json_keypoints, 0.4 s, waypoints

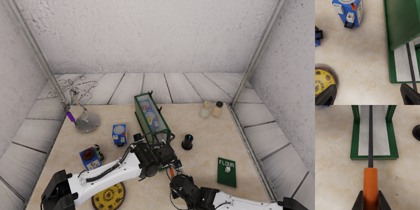R 217 -103 68, 69 25 -68, 32 -95 -3, 20. L 271 48 161, 57 20 -80, 33 -94 0, 94. Camera -75 5 863, 69 -4 -72, -4 -100 2
{"right": {"points": [134.6, -132.9, 150.1, 210.7, -84.0, 68.8, 223.4, -121.6, 67.8]}, "left": {"points": [202.7, 23.4, 256.8, 289.8, -5.7, 161.0, 252.1, 101.4, 161.4]}}

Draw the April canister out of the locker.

{"right": {"points": [114.2, -134.2, 160.0, 192.3, -101.7, 74.3, 197.6, -121.0, 74.1]}, "left": {"points": [202.0, 22.8, 257.7, 290.6, -7.3, 163.6, 252.7, 99.7, 162.1]}}
